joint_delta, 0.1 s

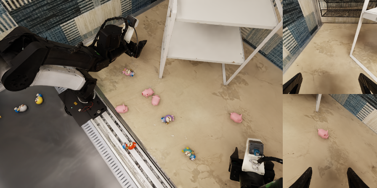R joints 3 52 16 4 -20 -35, 287 -236 103, 78 37 -50, 57 -75 34, 62. L joints 5 58 7 32 -10 1, 305 363 104, 91 26 -34, 25 -97 -7, 94. Camera -22 -80 700, 27 33 -91, 78 -63 0

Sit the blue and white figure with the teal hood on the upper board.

R558481550312509399493 L503501495505505507500
